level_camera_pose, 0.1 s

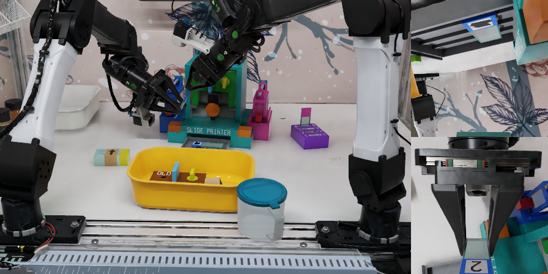R -23 285 1046, -59 69 42, 39 -20 90, 42. L -65 357 1079, 83 49 -25, 39 -20 90, 25. Camera 467, 0 37 93, 100 0 0
R494571511441569542539480590042 L484589520583549475539480590025

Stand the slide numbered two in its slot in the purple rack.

R492576513440569541539480590042 L484589520583549475539480590020
